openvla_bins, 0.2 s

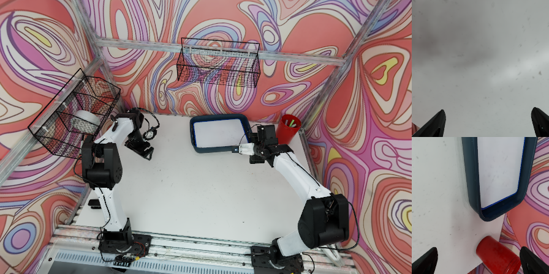R 218 46 877, -8 -4 100, -3 -100 -4, 90. L -320 86 942, -3 63 77, 84 44 -32, 90. Camera 881, 3 -63 -78

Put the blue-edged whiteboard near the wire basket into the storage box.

146 142 123 128 128 129 235 128 128 128 128 128 128 235
